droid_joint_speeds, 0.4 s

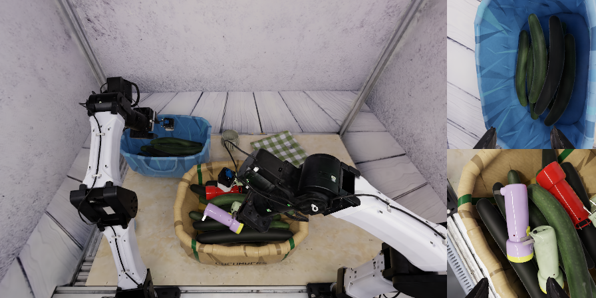R joints 65 91 112 -84 1 4, 155 5 314, 23 40 -89, 86 -51 0, 46. L joints 5 122 144 -81 17 101, 487 301 292, 52 -26 -81, -83 9 -56, 43. Camera -70 61 803, 66 -1 -75, -3 -100 -1

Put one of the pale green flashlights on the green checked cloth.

[0.08, -0.22, -0.38, 0.19, 0.22, -0.07, 0.48, 0.00, 0.00, 0.00, 0.00, 0.00, 0.00, 0.51]
